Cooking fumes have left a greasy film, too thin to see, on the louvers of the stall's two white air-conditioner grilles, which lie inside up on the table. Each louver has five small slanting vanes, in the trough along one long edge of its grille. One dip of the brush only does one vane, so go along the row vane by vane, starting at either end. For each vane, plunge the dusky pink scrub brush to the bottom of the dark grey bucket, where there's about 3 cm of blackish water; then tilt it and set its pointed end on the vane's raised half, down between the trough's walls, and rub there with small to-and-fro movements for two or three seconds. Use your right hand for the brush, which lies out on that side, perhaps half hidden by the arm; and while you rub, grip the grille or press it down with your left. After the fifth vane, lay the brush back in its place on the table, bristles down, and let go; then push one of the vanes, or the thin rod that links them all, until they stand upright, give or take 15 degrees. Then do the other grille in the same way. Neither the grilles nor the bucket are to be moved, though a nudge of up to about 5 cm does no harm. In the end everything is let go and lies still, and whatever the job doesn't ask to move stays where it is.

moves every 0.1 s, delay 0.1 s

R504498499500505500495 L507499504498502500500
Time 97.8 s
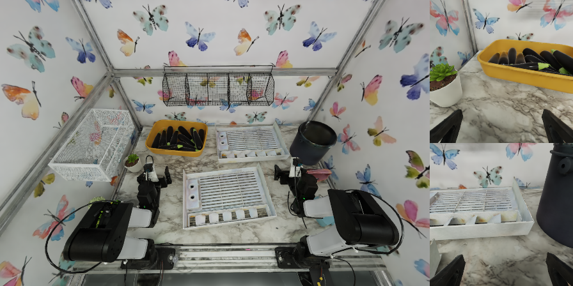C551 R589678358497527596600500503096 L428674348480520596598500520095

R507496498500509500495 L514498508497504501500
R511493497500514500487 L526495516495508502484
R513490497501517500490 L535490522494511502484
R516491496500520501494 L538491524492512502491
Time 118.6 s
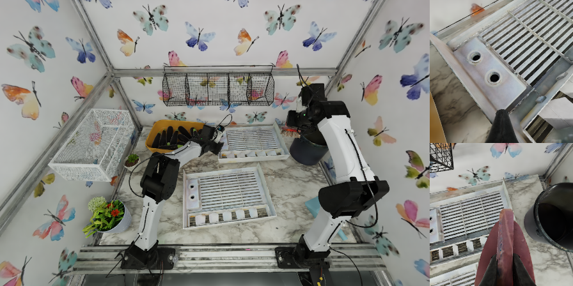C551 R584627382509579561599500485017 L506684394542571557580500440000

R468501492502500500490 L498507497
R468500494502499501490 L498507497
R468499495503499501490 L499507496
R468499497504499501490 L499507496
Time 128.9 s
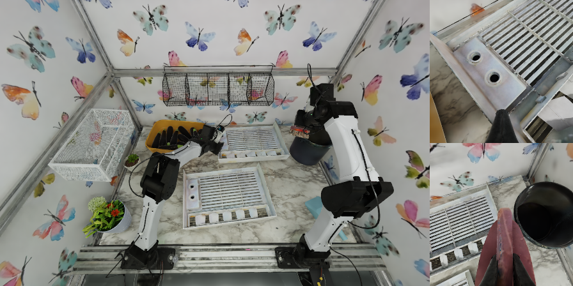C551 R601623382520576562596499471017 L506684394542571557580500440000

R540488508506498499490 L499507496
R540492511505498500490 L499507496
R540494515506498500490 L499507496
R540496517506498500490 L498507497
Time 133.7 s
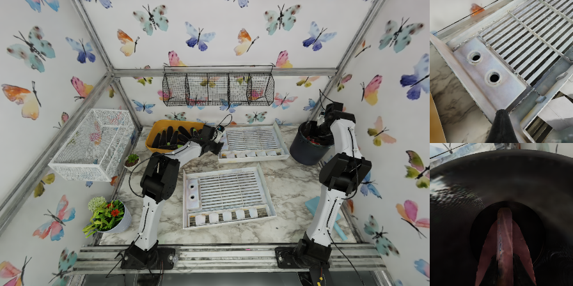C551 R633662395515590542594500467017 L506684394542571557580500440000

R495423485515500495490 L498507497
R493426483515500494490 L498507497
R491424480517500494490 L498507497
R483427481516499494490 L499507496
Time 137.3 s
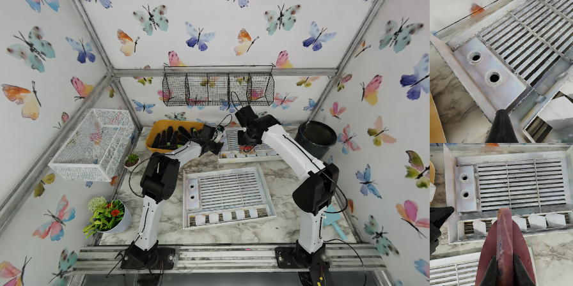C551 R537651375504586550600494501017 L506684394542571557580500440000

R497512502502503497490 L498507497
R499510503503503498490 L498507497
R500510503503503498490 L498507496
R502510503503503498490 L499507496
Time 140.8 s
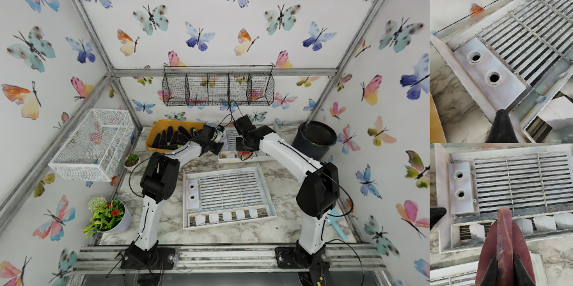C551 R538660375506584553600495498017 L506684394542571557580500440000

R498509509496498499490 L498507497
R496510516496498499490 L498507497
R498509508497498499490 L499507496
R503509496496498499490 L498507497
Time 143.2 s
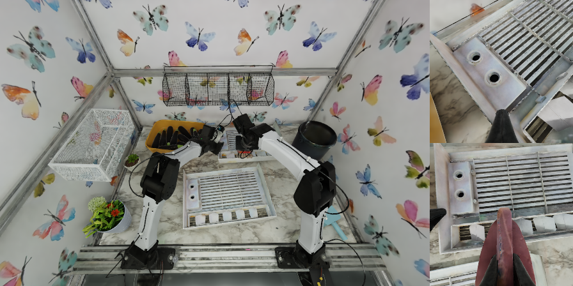C551 R537657376506585552600494498017 L506684394542571557580500440000

R520452501500501500490 L498507497
R531470500499503498490 L498507497
R544491497495504496490 L499507496
R548491496496504496490 L499506496
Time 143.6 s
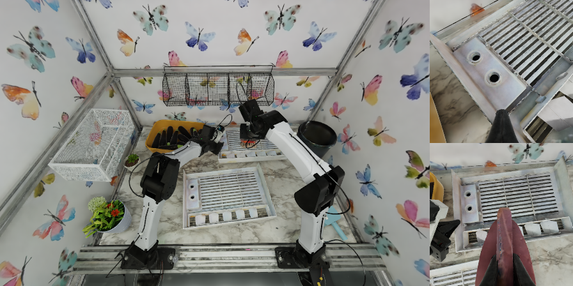C551 R543642378507583555600496494017 L506684394542571557580500440000

R546482498500503498490 L499507496
R544474498503502499490 L498507497
R542473497504502500490 L498507497
R541477498504501500490 L498507497
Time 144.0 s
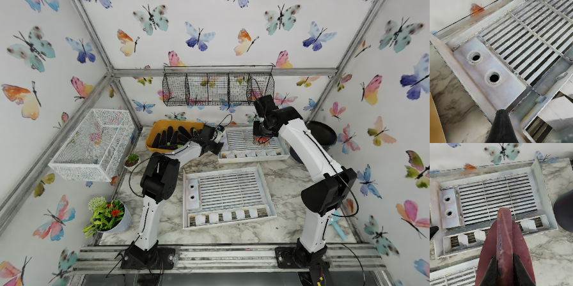C551 R558636379512581557599495486017 L506684394542571557580500440000

R540481499503501500490 L498507497
R539482501503501500490 L498507496
R538480503504501501490 L499507496
R537478503505501501490 L499507496
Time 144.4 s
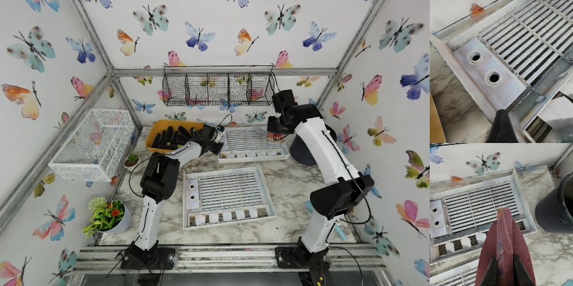C551 R573631379517580558598494480017 L506684394542571557580500440000

R537475503506500502490 L499507496
R537471504507500502490 L498507497
R538471505508500502490 L498507497
R538473506508499502490 L498507497
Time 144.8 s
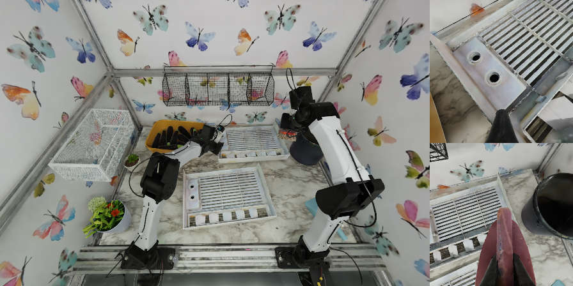C551 R585628380520578559597495475017 L506684394542571557580500440000

R538477506507499501490 L498507497
R538479508507498501490 L499507496
R538481510507498501490 L499507496
R538486512507497501490 L499507496
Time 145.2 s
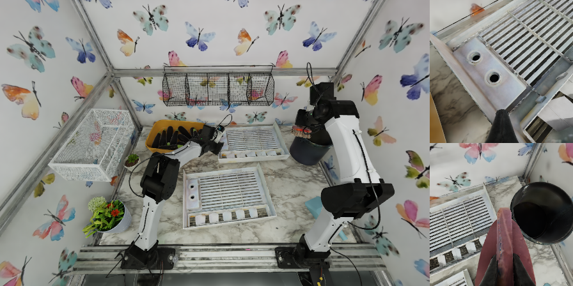C551 R601623380523576561595496469017 L506684394542571557580500440000

R539491514507497501490 L498507497
R539496517506496501490 L498507497
R539498519506496501490 L498507497
R538504523505496502490 L498507497
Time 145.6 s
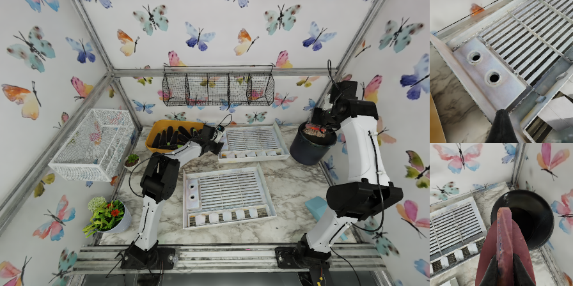C551 R616621380525575562594497465017 L506684394542571557580500440000

R537510525504496502490 L498507497
R532520526501495503490 L499507496
R527527526499495503490 L499507496
R517534526497494504490 L499507496
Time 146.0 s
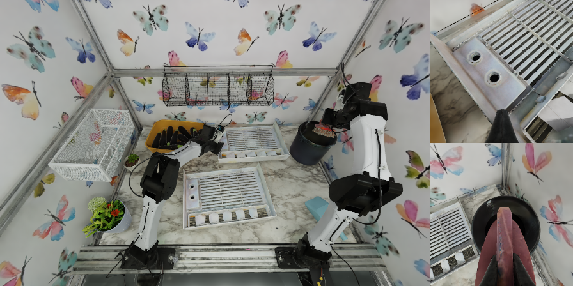C551 R628625383526576560593497463017 L506684394542571557580500440000

R510539525496494505490 L498507497
R506540524495494506490 L498507497
R504541523495495506490 L498506497
R504543521494496506490 L499507496
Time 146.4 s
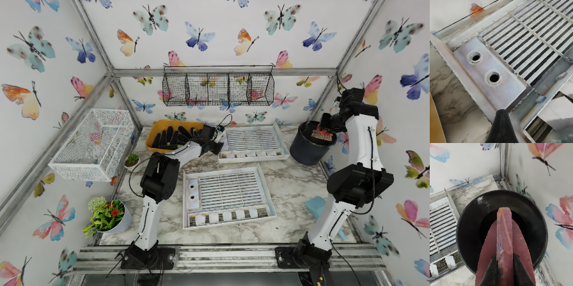C551 R632640389523582553593498464017 L506684394542571557580500440000

R503546517493496506490 L499507496
R503548516493496506490 L499507496
R502549514493496506490 L498507497
R502546513494496506490 L498507497
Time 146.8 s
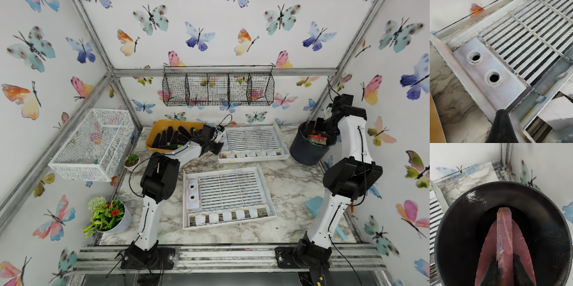C551 R633654392520587545593497464017 L506684394542571557580500440000

R501534512496496505490 L498507497
R501527511498497504490 L498507497
R501523511499497504490 L498507497
R501522510499497504490 L498507497
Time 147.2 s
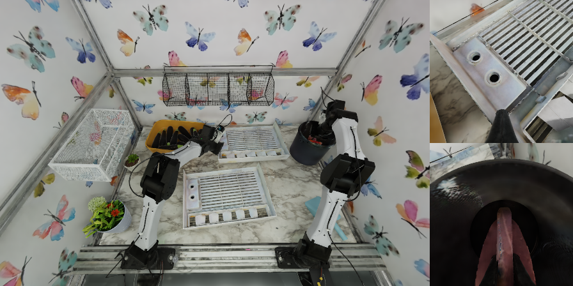C551 R633662394518590540594497465017 L506684394542571557580500440000

R501524510498497504490 L499506496
R501522508499497504490 L499507496
R500519507499497504490 L499507496
R499517505499497504490 L498507497
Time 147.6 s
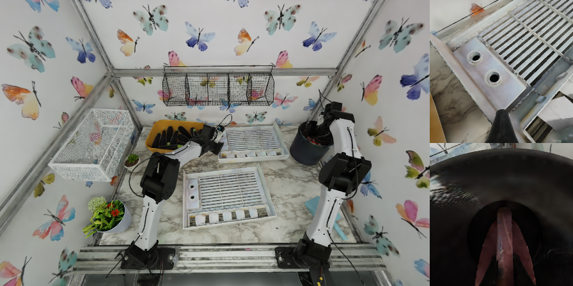C551 R634666395517591538594497465017 L506684394542571557580500440000

R499516505499497504490 L498507497
R499516505499497504490 L498506497
R499514504499497504490 L499507496
R499505504501497503490 L499507496
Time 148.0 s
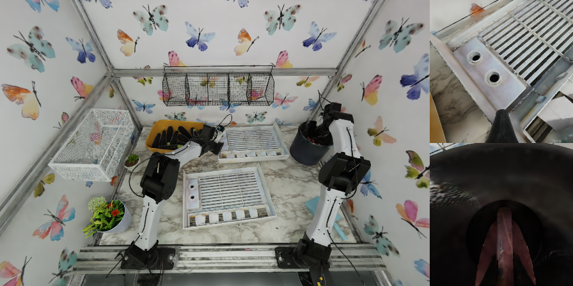C551 R634668396517591537594497465017 L506684394542571557580500440000

R499498503502497503490 L499507496
R499498503502497503490 L498507497
R499498503502497503490 L498507497
R499499503502497503490 L498507497
R499498503502497503490 L498507497
R499499502502497503490 L498507496
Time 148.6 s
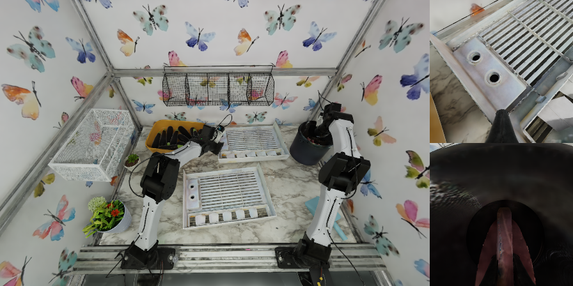C551 R634668396516591538594498466017 L506684394542571557580500440000

R499500502501498502490 L499507496
R498502501 L499507496
R498501501 L498506497
R498502500 L498507497
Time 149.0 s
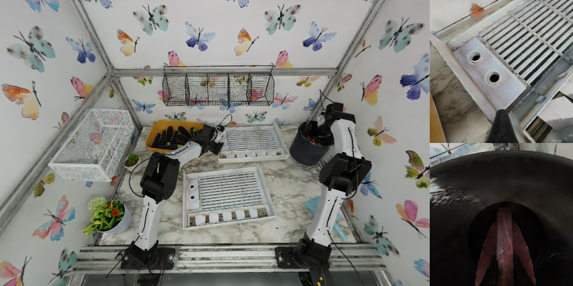C551 R634667396514591540594500467017 L506684394542571557580500440000

R498504500 L498507497
R499505499 L499507496
R499505499 L499506496
R500504499 L499507496
R500504499 L498507497
R500496497500500500490 L498507497
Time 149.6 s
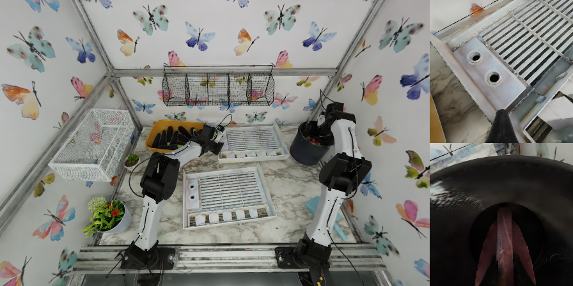C551 R634667396514591540594500467017 L506684394542571557580500440000

R499487496502500499490 L498507497
R498467493506500498490 L499507496
R497448489509500497490 L499507496
R496424486514500495490 L499507496
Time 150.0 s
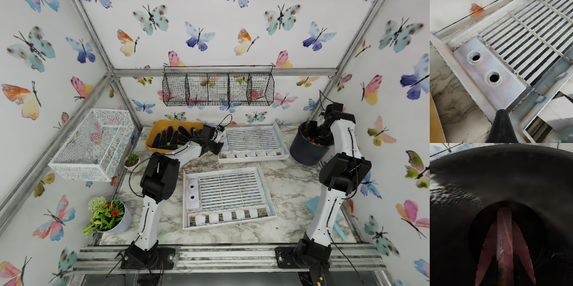C551 R633666395513591539595500467017 L506684394542571557580500440000

R496428489514500495490 L498507497
R495422487515500494490 L498506497
R493425484516500494490 L498507497
R491424481517500494490 L498507496
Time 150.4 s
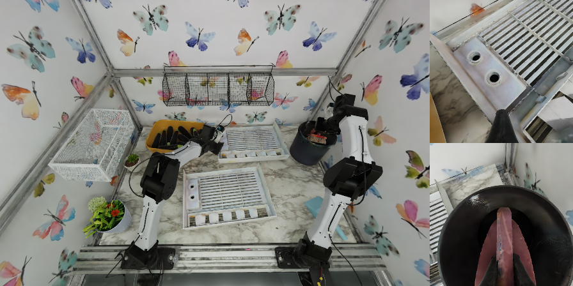C551 R633648393517585550594500467017 L506684394542571557580500440000

R483426480516500494490 L499507496
R477427484517499493490 L498506497
R467442488513498494490 L498507497
R459459490509498496490 L498507497
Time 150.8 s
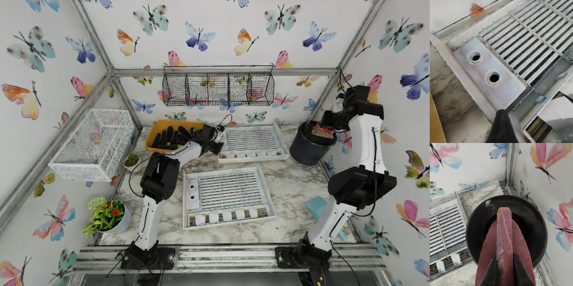C551 R626628386520577561595499470017 L506684394542571557580500440000

R457474493506499498490 L499507496
R457483491503500499490 L499506496
R459484489502501499490 L499507496
R460484488503501498490 L498507497
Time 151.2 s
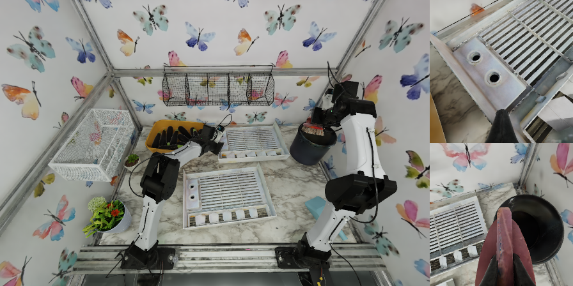C551 R612625386517576562597499475017 L506684394542571557580500440000

R460484487503502498490 L498507497
R461485487503502498490 L498507497
R462490489502502499490 L499507496
R464496489501501499490 L499507496
